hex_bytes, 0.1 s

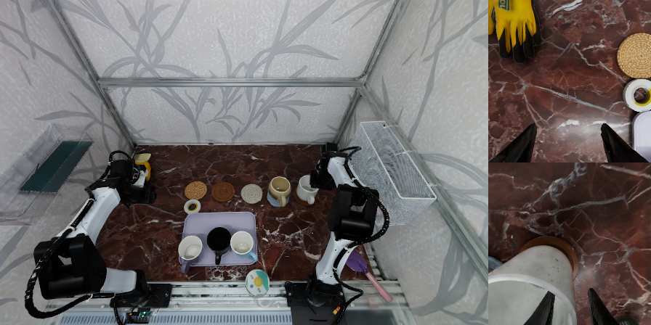R 328 796 517, 7 98 17, 97 -2 -23, 38. L -400 752 443, 0 91 41, 100 0 0, 70. Camera 883, 0 77 64, 100 0 0

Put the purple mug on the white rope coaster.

7F98037EC8047EF8029767E38167F97FE7ED81340A
